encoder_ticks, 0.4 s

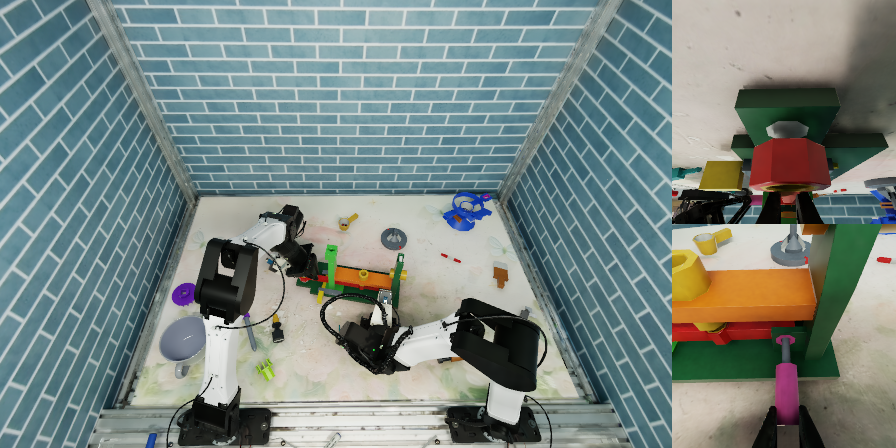R joints 64 107 45 -6 57 64, 267 -71 40, 84 -18 -51, -20 -98 1, 15. L joints -15 126 93 -55 30 -95, 384 113 44, -10 -49 -87, 98 -20 0, 12. Camera -126 62 903, 64 -1 -77, -1 -100 1
2781,3270,2559,1979,2694,2777,15,1874,3479,3105,1424,2387,973,12

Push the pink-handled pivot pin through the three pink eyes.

2748,3284,2563,2033,2692,2725,0,1874,3479,3105,1424,2387,973,0
